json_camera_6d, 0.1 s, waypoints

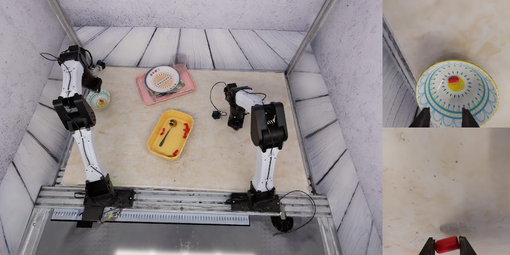R 224 -7 1061, 18 51 84, 29 -85 45, 23. L -476 -191 1065, -6 30 95, 91 42 -8, 30. Camera 951, 1 -48 -87
{"right": {"position": [0.224, -0.007, 1.061], "rotation": [-0.940, -0.161, 0.299, 0.288, -0.845, 0.450], "gripper": 0.023}, "left": {"position": [-0.476, -0.191, 1.065], "rotation": [0.418, -0.857, 0.301, 0.906, 0.416, -0.077], "gripper": 0.030}}

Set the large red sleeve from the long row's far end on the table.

{"right": {"position": [0.220, -0.005, 1.072], "rotation": [-0.946, -0.172, 0.275, 0.285, -0.845, 0.453], "gripper": 0.018}, "left": {"position": [-0.476, -0.191, 1.064], "rotation": [0.421, -0.854, 0.307, 0.905, 0.417, -0.082], "gripper": 0.031}}
